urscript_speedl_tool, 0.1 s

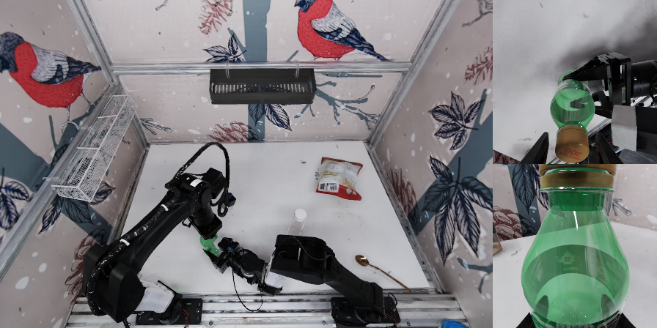R -128 836 327, -82 2 58, 58 -1 82, 54. L -128 726 330, 2 100 2, 67 0 -74, 47. Camera 888, 0 77 64, 100 0 0

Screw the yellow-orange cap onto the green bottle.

speedl(in_tool([0.031, -0.001, -0.036, -0.01, 0.03, 0.01]), a=5) # right
rq_move(21) # right
speedl(in_tool([0.012, 0.001, -0.063, -0.01, -0.02, 0.03]), a=5) # left
rq_move(132) # left
